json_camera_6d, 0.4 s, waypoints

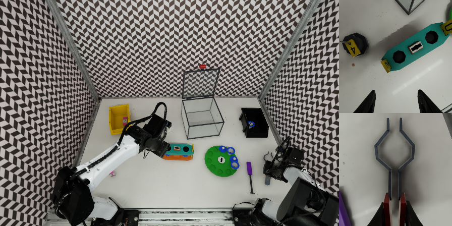R 502 289 864, 16 30 94, 92 29 -25, 23. L -43 158 801, 23 32 92, 83 43 -36, 59. Camera 886, -1 -63 -77
{"right": {"position": [0.502, 0.289, 0.864], "rotation": [0.352, -0.908, 0.227, 0.923, 0.295, -0.249], "gripper": 0.023}, "left": {"position": [-0.043, 0.158, 0.801], "rotation": [0.509, -0.845, 0.164, 0.829, 0.429, -0.358], "gripper": 0.059}}

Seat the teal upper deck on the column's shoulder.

{"right": {"position": [0.505, 0.289, 0.868], "rotation": [0.352, -0.912, 0.212, 0.920, 0.295, -0.259], "gripper": 0.022}, "left": {"position": [-0.147, 0.179, 0.783], "rotation": [0.091, -0.975, 0.203, 0.995, 0.084, -0.045], "gripper": 0.053}}
